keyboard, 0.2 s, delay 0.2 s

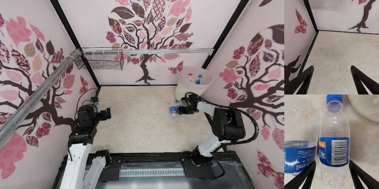R 364 764 423, -18 94 29, 98 15 12, 76. L -272 539 318, -9 54 84, 100 1 10, 89. Camera 799, 0 77 64, 100 0 0

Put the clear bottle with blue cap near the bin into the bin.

R> x40
